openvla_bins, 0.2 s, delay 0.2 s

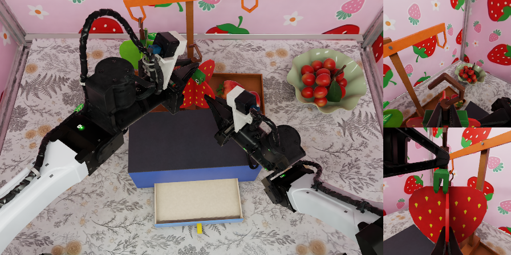R 41 -60 695, -70 -69 21, 71 -64 29, 3. L -3 -119 627, 70 -55 45, 70 65 -30, 10. Camera 867, -1 -43 -90

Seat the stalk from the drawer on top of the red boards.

128 128 128 128 128 128 0 128 128 128 128 129 128 0
